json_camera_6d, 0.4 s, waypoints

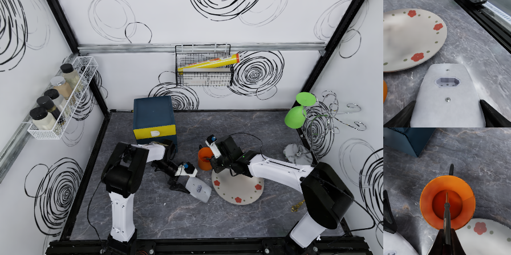R 100 146 895, -35 11 93, 83 -43 36, 9. L -4 249 878, 76 62 22, -38 68 -63, 81. Camera 886, 1 -64 -77
{"right": {"position": [0.100, 0.146, 0.895], "rotation": [-0.441, -0.895, -0.065, 0.826, -0.433, 0.361], "gripper": 0.009}, "left": {"position": [-0.004, 0.249, 0.878], "rotation": [0.534, -0.391, -0.750, -0.379, 0.682, -0.625], "gripper": 0.081}}

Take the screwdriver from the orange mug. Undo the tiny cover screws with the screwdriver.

{"right": {"position": [0.109, 0.109, 0.830], "rotation": [-0.433, -0.898, -0.085, 0.826, -0.432, 0.363], "gripper": 0.002}, "left": {"position": [-0.013, 0.254, 0.861], "rotation": [0.553, -0.440, -0.707, -0.217, 0.743, -0.633], "gripper": 0.074}}
